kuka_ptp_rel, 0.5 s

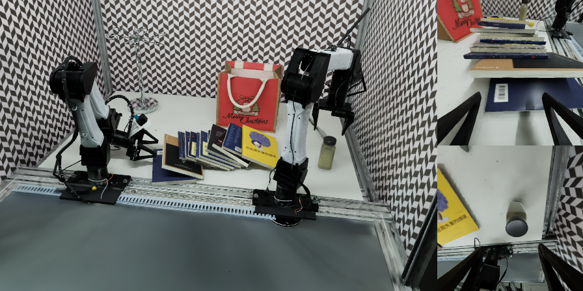R joints -33 87 78 -83 -1 -25, 211 -434 158, -3 5 -100, -14 -99 -4, 84. L joints 7 73 10 -10 69 73, 164 166 49, 21 -92 -34, -97 -23 2, 93. Camera -891 -226 733, 84 13 -52, 15 -99 1

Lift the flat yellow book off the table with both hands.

R: PTP_REL {A1 -0.11, A2 0.31, A3 0.30, A4 -0.16, A5 -0.07, A6 0.12}
R: GRIP(84.2)
L: GRIP(93.4)
